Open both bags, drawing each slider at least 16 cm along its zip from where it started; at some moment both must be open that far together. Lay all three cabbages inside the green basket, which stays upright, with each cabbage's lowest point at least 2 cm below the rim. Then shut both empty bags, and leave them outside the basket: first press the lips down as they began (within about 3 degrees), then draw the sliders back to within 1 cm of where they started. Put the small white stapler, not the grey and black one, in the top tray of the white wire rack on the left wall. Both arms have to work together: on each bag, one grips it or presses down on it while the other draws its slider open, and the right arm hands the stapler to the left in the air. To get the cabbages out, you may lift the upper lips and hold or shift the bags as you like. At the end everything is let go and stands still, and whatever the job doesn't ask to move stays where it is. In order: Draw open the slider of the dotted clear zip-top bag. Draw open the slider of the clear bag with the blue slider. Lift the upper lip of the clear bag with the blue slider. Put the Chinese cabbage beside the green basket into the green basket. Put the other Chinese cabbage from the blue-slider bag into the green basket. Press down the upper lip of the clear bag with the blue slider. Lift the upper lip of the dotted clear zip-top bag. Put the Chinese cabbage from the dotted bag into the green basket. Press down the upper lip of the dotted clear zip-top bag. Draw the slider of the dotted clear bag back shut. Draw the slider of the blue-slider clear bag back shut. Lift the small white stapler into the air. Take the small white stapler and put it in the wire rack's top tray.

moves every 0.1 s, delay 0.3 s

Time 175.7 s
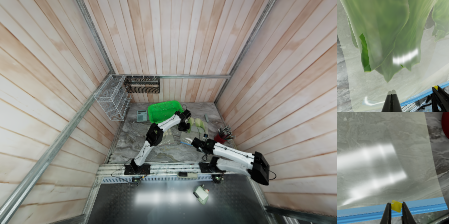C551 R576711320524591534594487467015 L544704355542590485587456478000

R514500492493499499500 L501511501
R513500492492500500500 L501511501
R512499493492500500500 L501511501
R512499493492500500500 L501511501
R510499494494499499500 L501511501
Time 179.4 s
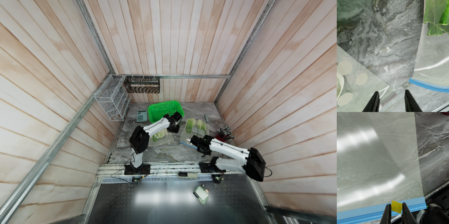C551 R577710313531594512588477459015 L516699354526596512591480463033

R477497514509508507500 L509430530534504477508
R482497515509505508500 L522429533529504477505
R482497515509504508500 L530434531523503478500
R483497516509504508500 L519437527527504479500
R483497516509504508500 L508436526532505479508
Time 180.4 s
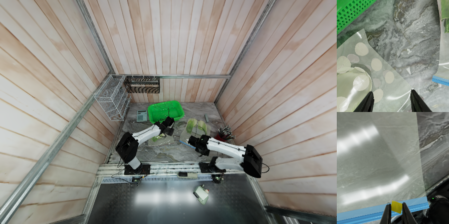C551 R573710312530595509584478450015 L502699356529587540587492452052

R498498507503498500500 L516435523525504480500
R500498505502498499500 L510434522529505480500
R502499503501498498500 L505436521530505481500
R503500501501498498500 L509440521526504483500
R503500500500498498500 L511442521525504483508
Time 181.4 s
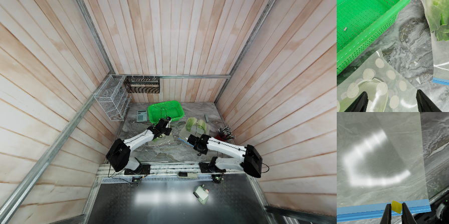C551 R569710316525596515584486448015 L498694360538573557584498446064

R502500498 L510441517523503484500
R502501498 L512442516521503484500
R502500498 L515442516519503485500
R501501497 L515444515518503485500
R501501497 L514446514517503485500
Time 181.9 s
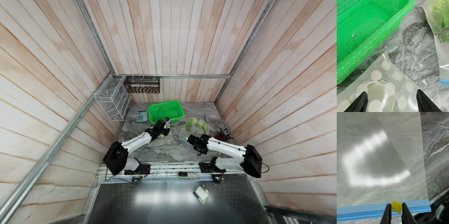C551 R569710317526595516585486449015 L496693361539568562584502445064

R501501497 L514446513516502485500
R502500498 L514450512515502486500
R501501498 L513461510512502489500
R501501498 L512472509509502492500
R501500497 L509480507506502494500
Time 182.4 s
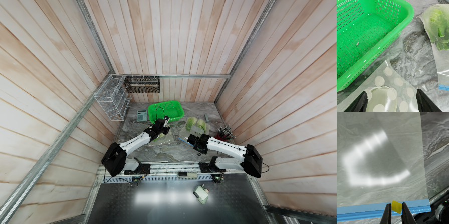C551 R569710317526595516585485449015 L496687363542562567584502445064

R501500498 L507485505504501496500
R501500498 L504491503502501497500
R501501498 L501497501
R501501498
R501500498 L499502500
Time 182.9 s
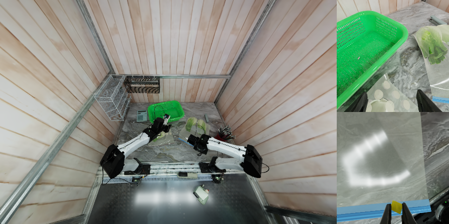C551 R569710317526595516585485449015 L499679365548552571583500444064

R501500498 L499503500
R501501498 L499503500
L499503500
L499502500
L499502500
L499502499
L499502499
R500501499500500500514 L500503499
R500500499500500500512 L500502499
R499500501501500500507 L500502499
R497500504 L500502499
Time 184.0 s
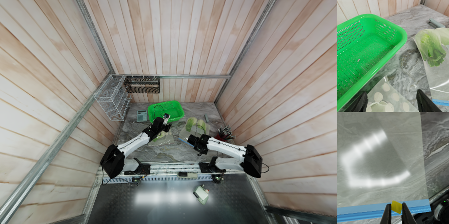C551 R570710316527595514585484450019 L500678366549551571582500443064

R496500504 L500502499
R496500504 L500502499
R491484505505499501500
R487469505507498501500
R479472509513494500495
R476484512519492498495
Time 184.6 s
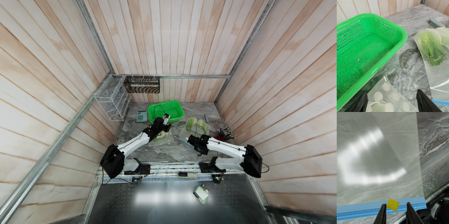C551 R570710315527595513585483451027 L500678366549551571582500443064

R476499512523491495494
R473505516525491496494
R471506520527492497494
R469505522529491499494
R467504523530491500494
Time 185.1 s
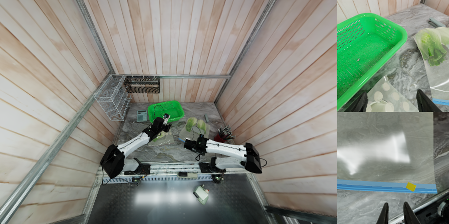C551 R560705316525591534592489463019 L500678366549552571582500443064

R466504522530490501495
R467506523527491501495
R469509523525492502495
R475516524518495503495
R479522524513497503500
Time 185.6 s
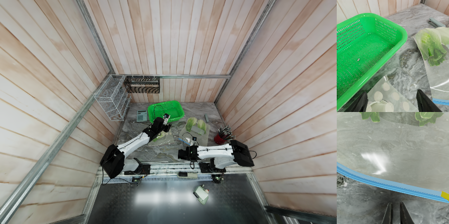C551 R549709321521575562597493476008 L500678366549552571582500443064

R487516526509498503500
R494509529507499503500
R500501530506499502500
R502497530505498502500
R499480522506497502500
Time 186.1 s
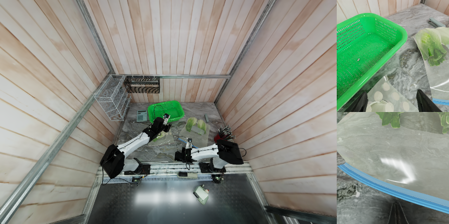C551 R544718328518568571598496479000 L500678366549552571582500443064

R496465516507497501500
R494451511508498500500
R497443509509499498500
R500434508511500497500
R505430507511500495500
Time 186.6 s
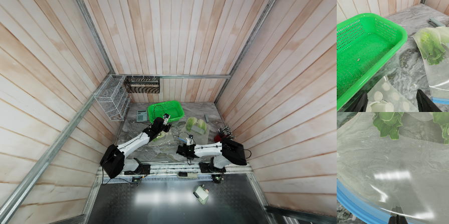C551 R546714334516567573598499479000 L500678366549552571582500443064

R509428512512500494500
R514429517512501494500
R519432525512501493500
R521434531512501493500
R522438538511500493500
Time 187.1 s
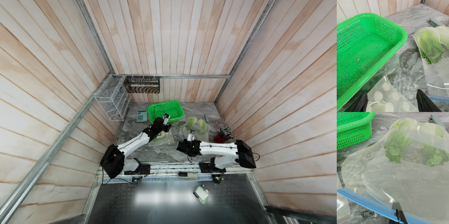C551 R544691337514560579598503481000 L500678366549552571582500443064

R520441541510499494500
R518448544510499495500
R514454545509497497500
R506465537507496499500
R499472529506495501500
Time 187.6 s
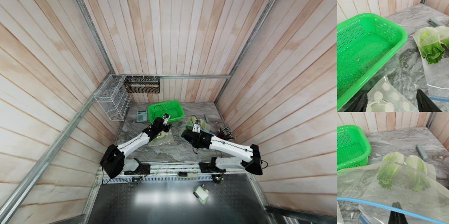C551 R554670349520551584597498478000 L500678366549552571582500443064

R493476521506495503500
R493478517506496504500
R495479516506497505500
R496479516506498505500
R496478515506499506500
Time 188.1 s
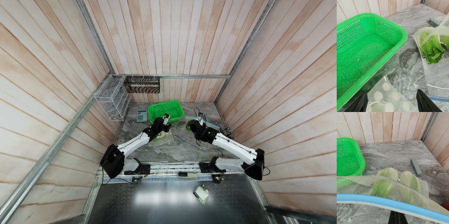C551 R559663359522547585597493479000 L500678366549552571582500443064

R496478515506499506500
R495479513506499506500
R495483511506499506500
R494485509505499505500
R494485508505499505500
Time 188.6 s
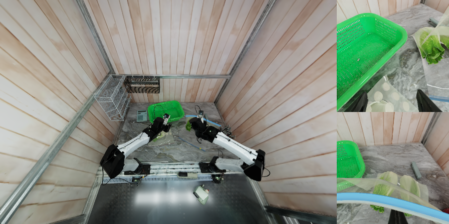C551 R561661362522547586598493480000 L500678366549552571582500443064

R494485507505500505500
R494485507505500506500
R495487507505500505500
R497492505503500504500
R498497503
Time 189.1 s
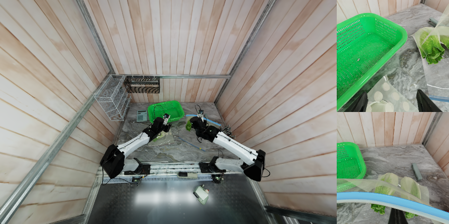C551 R560659363520545587598494480000 L500678366549552571582500443064

hold
hold
hold
hold
hold
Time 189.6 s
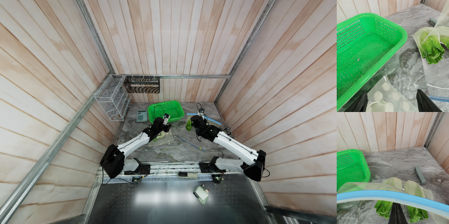C551 R559657365518543588598499480000 L500678366549552571582500443064

hold
R500506485497497502500 L513506496502503499513
R500510471495493504500 L527511492503506498513
R502514461493491506500 L535514491504508498507
R508523460491489507500 L540512492506508496514
R513533465488488507500 L540507494507507494514
R513539470487488506500 L539504495508507494508
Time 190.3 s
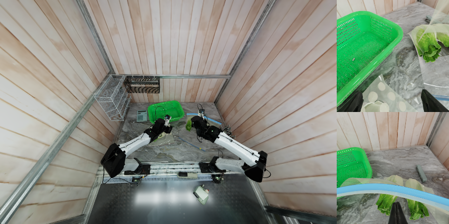C551 R558657361514545588599501484000 L504682363551552568580500440077

R512541471487487506500 L539504495508502494500
R510540471487485506500 L538504496508498494500
R509539471487484506500 L536505495508494494500
R508539472487483506500 L534506496508491494500
R506540472487481506500 L533505498508488493500
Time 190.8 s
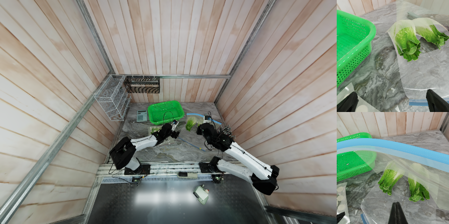C551 R565666348495555584599514497000 L521691357561549563572500431090

R504541472487481506500 L532503500508487492500
R502543472487479507500 L534500502508486492500
R500546473487478508500 L536497503508485491500
R498543475489478507500 L534496504508486491500
R494543475490476509500 L527500511508486491500
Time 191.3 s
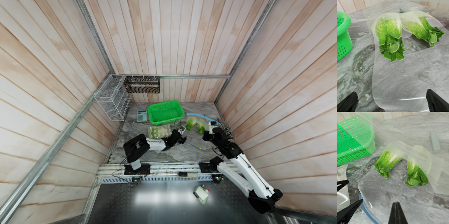C551 R572675341482561577597523505000 L533701351557546568575503434090

R492542476491474510500 L521503520509485491500
R492539478492476510500 L516502523509485492500
R492540478492475511500 L514502528509485491500
R491540478493474512500 L513502531510485491500
R493535479495477512500 L512501530510487491500
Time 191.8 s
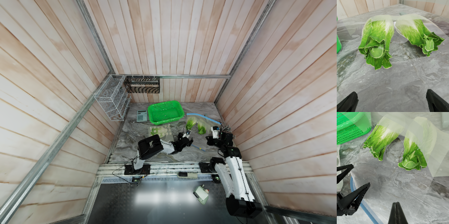C551 R581692335468570564594533511000 L547709352550538578583504445090

R491534482498480510500 L507497521507490494500
R490533485502484508500 L501492515505493495500
R489534489504488506500 L499486511504495496500
R492531493505492504500 L500488510504496496500
R492521496505494503500 L499490509503496498500
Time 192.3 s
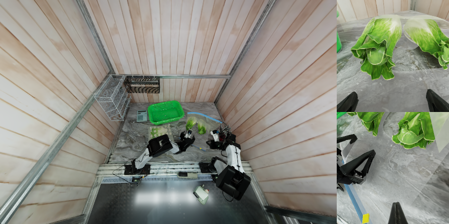C551 R583708330449572546586546523000 L551713358543530585589503454090

R494525492501496501500 L499491509503497498500
R495529488497498499500 L499494508502497499500
R495531485494499499500 L499498505
R496534480490499498500
R497536476488500497500 L500503499
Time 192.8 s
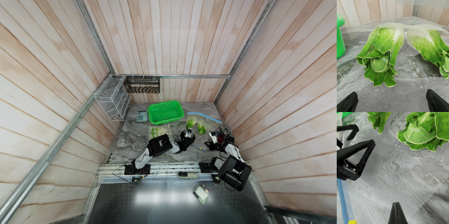C551 R582712333442563552582545536000 L551710360541526587590501457090

R498539474487500496500 L500504499
R499539473486499494500 L501503499
R500542472485499493500 L501501499
R501545470484499491500
R502548468483499490500
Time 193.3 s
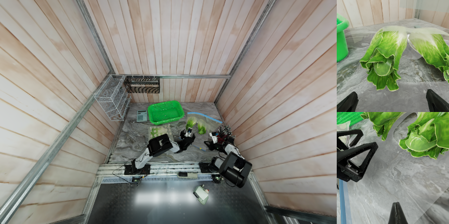C551 R582712334439556556579548538000 L551710361540525588591501458090

R503547470483498488500
R503547470482498487500
R503548470482498486500
R504548470481498485500
R503548470481498485500
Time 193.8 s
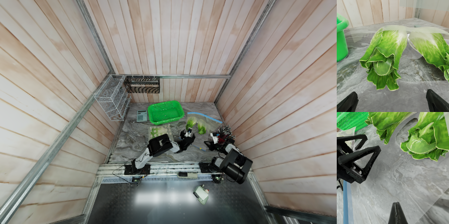C551 R582711335436551558576552539000 L551710361540525588591502458090

R503548470481498485500
R503548470481499485500
R504548470481499485500
R503548470481499485500
R504548470480499485500
R503548470480498485500
R504548470480499485500
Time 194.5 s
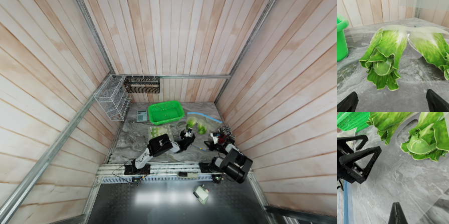C551 R582711335436550558576551539000 L551710361540526588591502458090

R504548470480499485500
R504548470480499485500
R500500500500500500500 L500500500
hold
R498499500
R497501499
R496502497497500500500
R495502496497500501500
R495501495497500503500
R494501494497500503500
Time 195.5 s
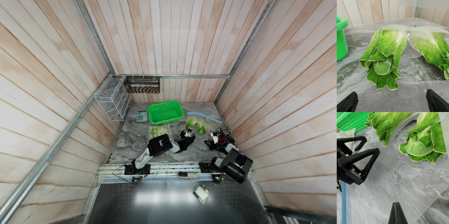C551 R583711336437551559577550540000 L551710361540526588591502458090

R494501494497500503500
R495503493497500503500
R495506492497499503500
R495508491497499503500
R496510491498499502500
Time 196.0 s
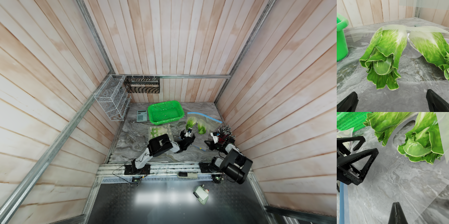C551 R583711336438552559578549539000 L551710361540526588591502458090

R496510491497499502500
R496510491497500501500
R496510491496500500500
R496510491496500500500
R496510491496500500500
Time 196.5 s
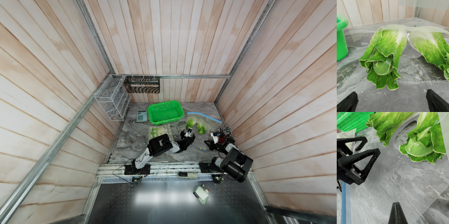C551 R583711336436549559576550540000 L551710361540526588591502458090

R496510491496500500500
R496510491496499500500
R496509491495499500500
R496509491494500501500
R496509491494500501500
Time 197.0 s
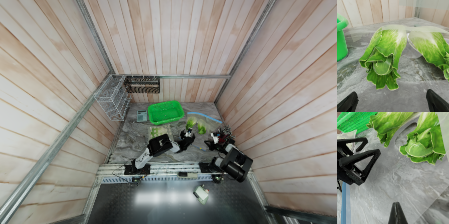C551 R583711336436548560577549541000 L551710361540526588591502458090

R496509491494500501500
R496509491494500501500
R496509491494500501500
R496509491493500501500
R496509491493500501500
R496509491493500501500
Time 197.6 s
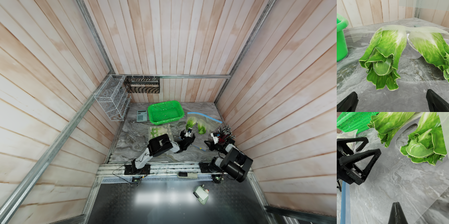C551 R582711336436548560577548542000 L551710361540526588591502458090

R496509491493500501500 L504503511501500500500
R496509492493500501500 L507505523502500499500
R496509492493500501500 L511506531503500499500
R496509492493500501500 L510506535503500499500
R497509492493501501500 L511503531503500500500
R497509492493501501500 L513501528
R497509492493501501500 L514500526
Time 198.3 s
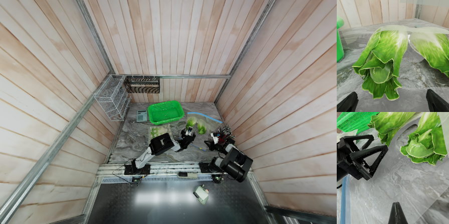C551 R582711336436548560577548542000 L553712368540524588591501458090

R497509492493501501500 L513503526502501501500
R497509492493501501500 L507506519501501502494
R497509492493501501500 L503507512500501503494
R497509492493501501500 L502506505499501503488
R497509492493501501500 L503505503499502502488
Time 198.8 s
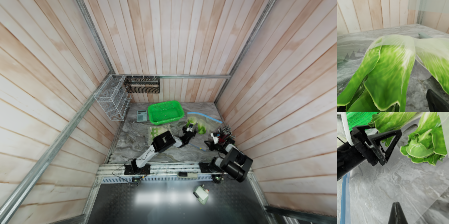C551 R582711335436548560577548542000 L558712377540520590591500460088

R497509492493500501500 L503505503499502502488
R497509492493500501500 L503504503499502502488
R497509492493501501500 L503504502499502502488
R497509492494501501500 L503504501499502502488
R497509492493501501500 L502504500500501501488
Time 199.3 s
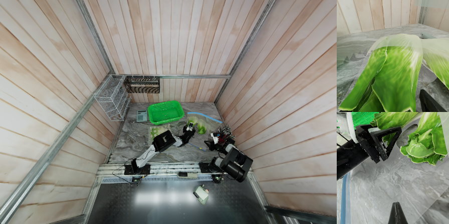C551 R582711335436548560577548542000 L557712378539520590591501460068

R497509492493500501500 L502504499500501501488
R496509492493500501500 L501504499500501501494
R497509492493500501500 L500504499499501501494
R497509492493501501500 L500500499499501500494
R497509492493501501500 L500496499499501500504
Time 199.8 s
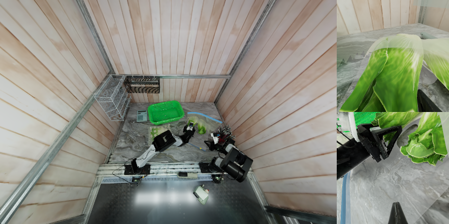C551 R582711335436548560577548542000 L558712379540520589591502459064

R497509492493500501500 L495496488
R497509492493500501500 L490497478
R497509492493500501500 L485497468
R497508492494500500500 L480497463
R497509492494500500500 L481497461499497502500
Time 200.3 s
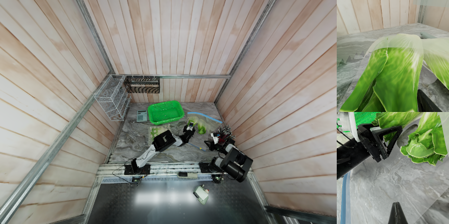C551 R582711335436548560577548542000 L558712379541520589591501458064

R497509492493500501500 L482497463499497502500
R497509492493500501500 L483495470499496502500
R497509492493500501500 L483493476499495501500
R497508492494500500500 L484492480499495501500
R497508492494500500500 L484491483499495501500
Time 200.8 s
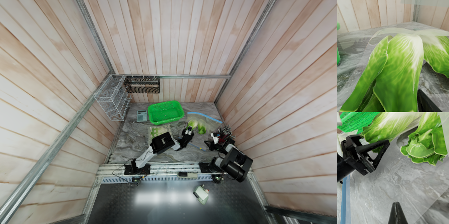C551 R582711335436548560577548542000 L553712366544521587589502455064

R497509492494500500500 L485490485499495500500
R497509492493500501500 L485489487499495500500
R497509492493500501500 L486489488499495500500
R497509492493500501500 L486488488500494500500
R497509492493500501500 L486487490500494500500
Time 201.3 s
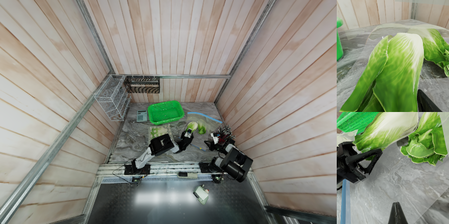C551 R582711335436548560577548542000 L551712361544523587589502454064

R497509492494500500500 L487487492500494499500
R497508492494500500500 L488487495500495499500
R497508492494500500500 L488488496501494499500
R497509492493500501500 L489487497501494499500
R496509492493500501500 L489487497501494499500
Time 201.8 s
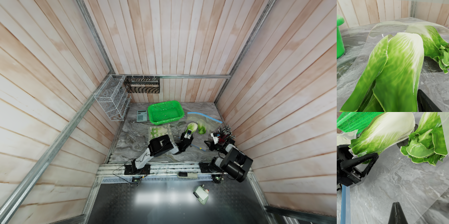C551 R582711335436548560577548542000 L550712358544524586589503454064

R496509492493500501500 L489487497501494498500
R497509492493500501500 L490488499501495498500
R497509492493501501500 L493489502502495498500
R497509492493501501500 L495489504502496497500
R497509492493500500500 L498490504502497497500
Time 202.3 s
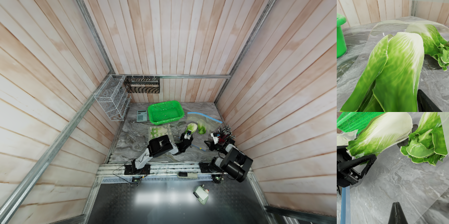C551 R582711335436548560577548542000 L549712357543525587589504455064

R497509492493500501500 L500491503501499497500
R497509492493501501500 L501492502501500497500
R497509492493501501500 L502493501501501497500
R497509492493501501500 L503495500
R497509492493501501500 L503497500
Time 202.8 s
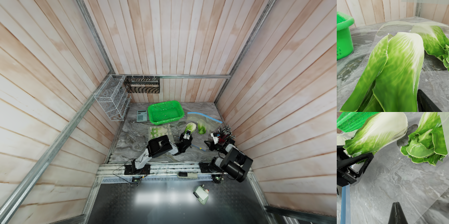C551 R582711335436548560577548542000 L547710357539524589591504458064

R497509492493501501500 L503498499
R497509492493500501500 L502498500
R497509492493500501500 L502499500
R497509492493500501500
R497509492493500500500 L502501499
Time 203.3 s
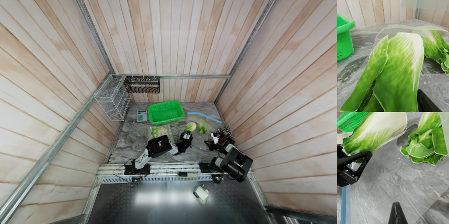C551 R582711335436548560577548542000 L547709357540523589591503458064

R497509492494500500500 L502502499
R497509492493501501500 L501502499
R497509492493501501500
R497509492493501501500
R497509492493501501500
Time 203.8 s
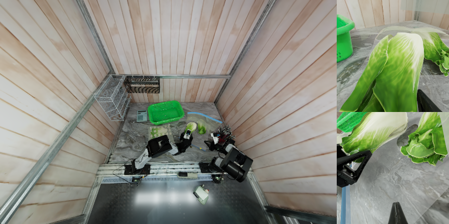C551 R582711335436548561577548542000 L548709357541522589591502458064

R497509492493500501500
R497509492493500501500 L494496487498503502500
R497509492493501501500 L487490475495506503500
R497509492493500500500 L486487474495506503500
R497509492493500501500 L487468472494508502500
R497509492493501501500 L486458472493508503500
R497509492493501501500 L477454473492509506500
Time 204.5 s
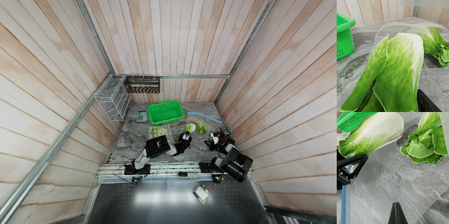C551 R582711335436548561577548542000 L545708353543526587589503455064

R497509492493500500500 L475451475492509507500
R497509492493500501500 L464467491490503509500
R497509492493501501500 L455485505489496512500
R497509492493501501500 L453502515488492513500
R497509492493500501500 L452508523489489512500
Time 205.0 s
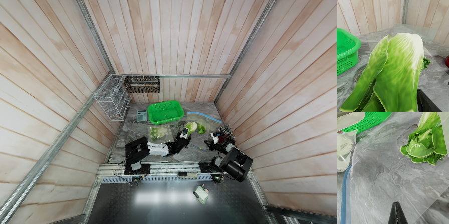C551 R582711335436548561576548542000 L538683344553527581584497446064

R497509492493500501500 L456504524491489510500
R497509492493500501500 L470500517493493506500
R497509492494500500500 L472493517494493504500
R497509492494500500500 L471489519494492503500
R497509492493500500500 L465486524494490503500
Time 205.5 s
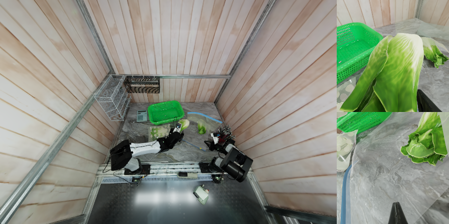C551 R582711335436548561576549542000 L522679350542539582589501454064

R497509492493500501500 L472488519496492502500
R497509492493501501500 L476490522495492502500
R497509492493501501500 L480492527494492503500
R497509492493500501500 L480490532494492503500
R497509492493500501500 L488494538494492503500
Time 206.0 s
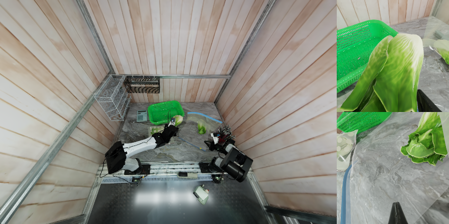C551 R582711335436548561576549542000 L510675358532545584593501464064

R497509492493500501500 L496503540492494504500
R497508492494500500500 L502508542491495505500
R497509492494500500500 L504508544491495504500
R497509492493500500500 L505506543491495504500
R497509492493500501500 L506505544492495503500
